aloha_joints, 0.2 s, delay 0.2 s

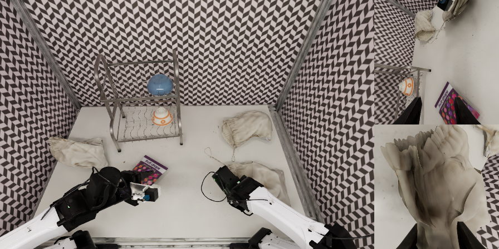R joints 36 62 35 -51 39 -13, 211 -282 96, 48 -43 -77, 52 -57 64, 47. L joints -52 47 39 -22 -2 55, 194 75 217, 56 -66 -50, -70 -6 -71, 40. Camera -112 -52 889, 63 0 -78, -1 -100 -1
[-0.900, 0.818, 0.677, -0.378, -0.030, 0.960, 0.42, 0.625, 1.083, 0.616, -0.896, 0.678, -0.218, 0.50]

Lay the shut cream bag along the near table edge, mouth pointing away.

[-0.900, 0.818, 0.677, -0.378, -0.029, 0.960, 0.42, 0.458, 1.399, 0.834, -1.093, 0.791, 0.252, 0.39]
